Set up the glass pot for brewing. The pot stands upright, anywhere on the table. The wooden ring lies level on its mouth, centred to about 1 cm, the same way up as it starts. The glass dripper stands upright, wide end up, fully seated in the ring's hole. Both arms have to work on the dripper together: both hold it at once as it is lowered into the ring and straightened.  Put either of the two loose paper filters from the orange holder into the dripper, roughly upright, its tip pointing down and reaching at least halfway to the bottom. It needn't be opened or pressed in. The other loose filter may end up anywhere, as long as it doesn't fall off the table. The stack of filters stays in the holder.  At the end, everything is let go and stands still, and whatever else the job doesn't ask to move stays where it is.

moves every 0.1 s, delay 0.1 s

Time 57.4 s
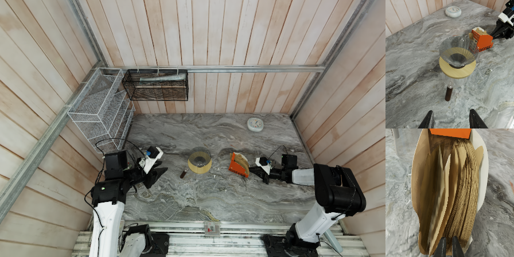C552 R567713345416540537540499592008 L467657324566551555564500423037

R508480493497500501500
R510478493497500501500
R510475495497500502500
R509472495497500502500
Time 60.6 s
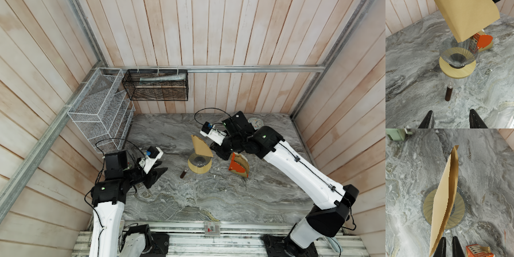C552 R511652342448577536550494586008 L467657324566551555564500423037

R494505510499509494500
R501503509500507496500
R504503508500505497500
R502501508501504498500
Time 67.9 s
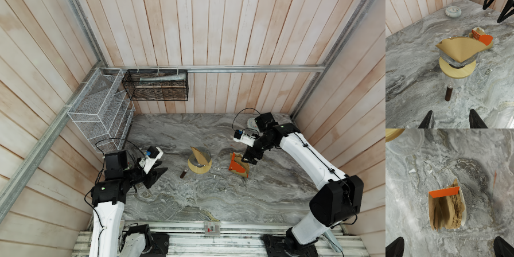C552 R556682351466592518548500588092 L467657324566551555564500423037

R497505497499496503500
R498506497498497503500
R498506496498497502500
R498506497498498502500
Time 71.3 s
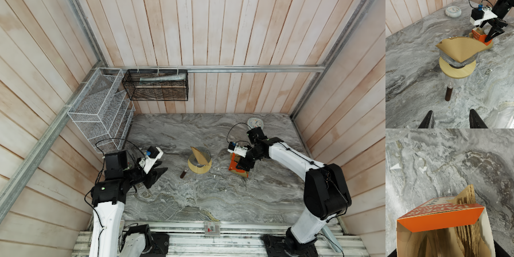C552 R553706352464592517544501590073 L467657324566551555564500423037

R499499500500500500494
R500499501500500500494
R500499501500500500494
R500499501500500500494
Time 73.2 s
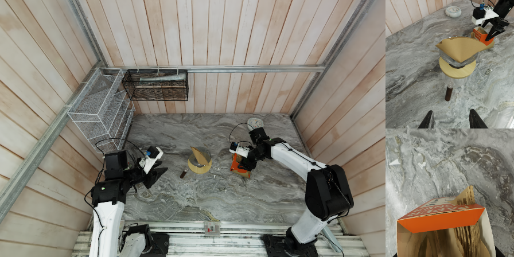C552 R555706352464592516545502589066 L467657324566551555564500423037

R505498493
R503498496
R501498499
R500498500
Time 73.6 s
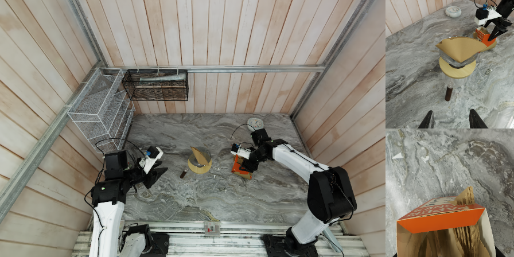C552 R557706349464592516544502590066 L467657324566551555564500423037

R499498501
R499498501
R499498502
R499498502
R499498502
R499498502
R499499502
R499499502
R499499502501500501528
R499499502501500501528
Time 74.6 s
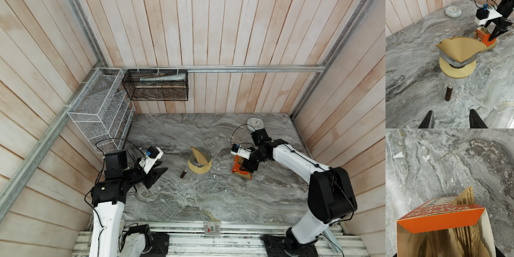C552 R557706349464592515544502590072 L467657324566551555564500423037

R499499502501500501516
hold
hold
hold
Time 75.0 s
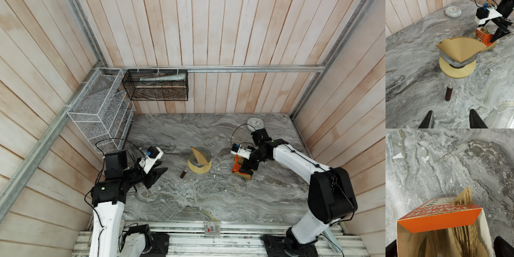C552 R557705350464592516544501590093 L467657324566551555564500423037

R501493499
R502485498
R505471497
R508459496
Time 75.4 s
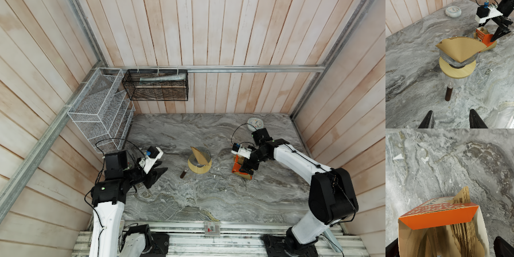C552 R557704350464592517544501590093 L467657324566551555564500423037

R515453493
R523454486
R531464478496498499500
R536471475495498498500
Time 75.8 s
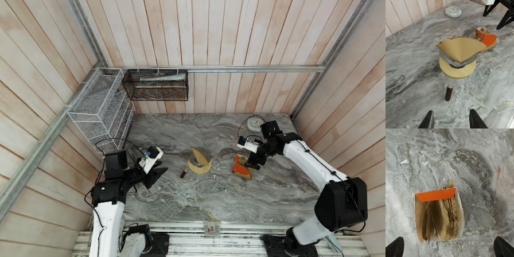C552 R563689350463590521546498589093 L467657324566551555564500423037

R530480476495497498500
R522485480496496499500
R510492485496496500500
R502496490497496500500
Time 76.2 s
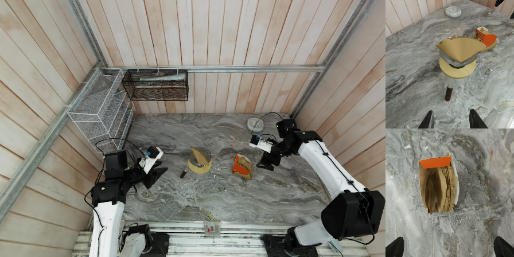C552 R573683345464591520547499588093 L467657324566551555564500423037

R498497493497497500500
R498497496498497500500
R498497497
R498497498
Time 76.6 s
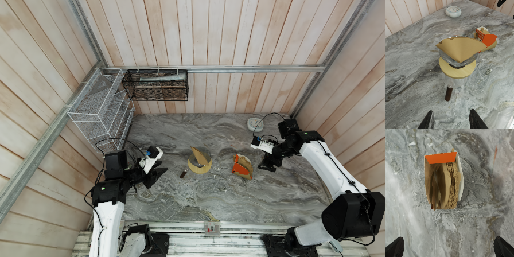C552 R573682343463591518546501589093 L467657324566551555564500423037

R498498498
R499501498
R499502498
R499503499
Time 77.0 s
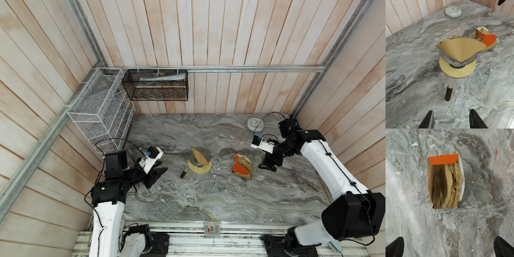C552 R573681343463591517544501590093 L467657324566551555564500423037

R499503500
R499502501
R499502501
R499502501
R500502501
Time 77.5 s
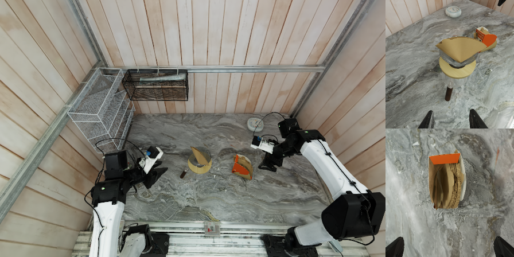C552 R573681342463591517544501590093 L467657324566551555564500423037

hold
hold
hold
hold
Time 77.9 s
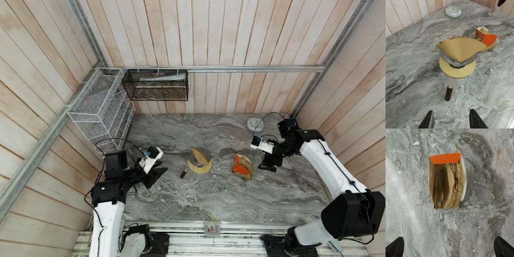C552 R573681343463592516544502590093 L467657324566551555564500423037

hold
hold
hold
hold
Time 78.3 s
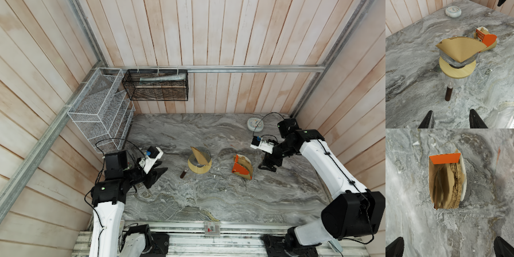C552 R573681343463592516544502590093 L467657324566551555564500423037

hold
hold
hold
hold
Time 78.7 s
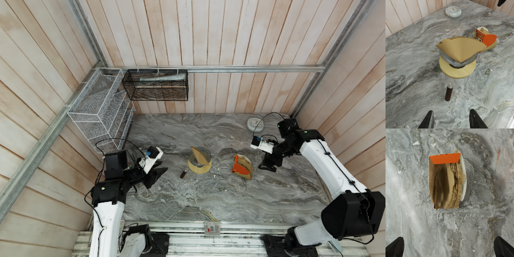C552 R573681343463592516544502590093 L467657324566551555564500423037

done
